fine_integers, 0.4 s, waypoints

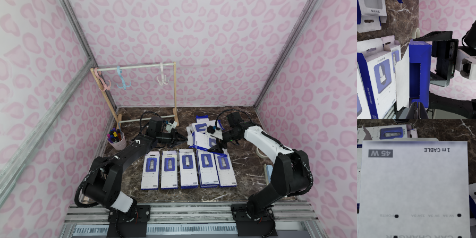R 306 -112 160, 6 74 -67, 100 -9 -1, 89. L 301 26 204, 11 -94 -33, 1 -34 94, 0. Camera -119 65 876, 64 -1 -77, -1 -100 0
30562,-11225,16034,-18107,-16445,-7961,8890,30067,2575,20427,19113,793,1004,0

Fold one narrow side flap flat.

32029,-13719,16144,-18880,-15902,-8331,8724,26561,-444,20054,19274,-346,187,86
